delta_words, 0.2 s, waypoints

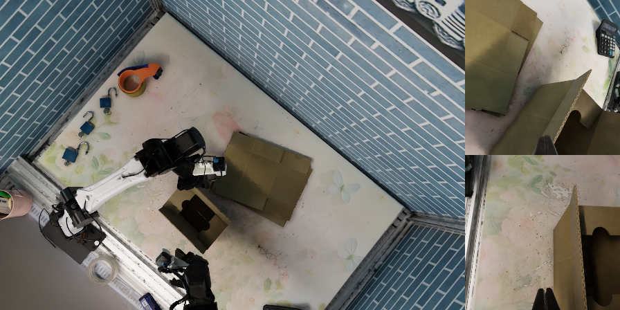R -157 1152 -201, -46 72 53, 65 -13 75, 0. L -78 1145 -2, 53 71 -47, -6 -52 -85, 0. Camera 1355, 0 100 8, 100 0 0

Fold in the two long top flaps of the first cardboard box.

R right 1 up 4 away 7 tipaway 2 cw 1 tipright 2 L right 6 away 1 tipaway 2
